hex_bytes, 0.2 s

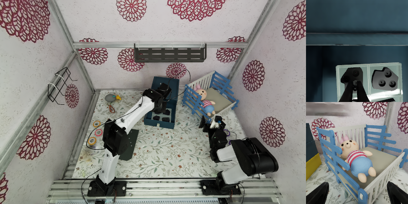R 368 739 478, 14 4 99, 99 1 -14, 94. L 32 698 519, 8 91 42, 98 0 -18, 6. Camera 882, 0 77 64, 100 0 0

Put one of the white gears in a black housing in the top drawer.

8008008008008008000007F97FD80A800800800FFF
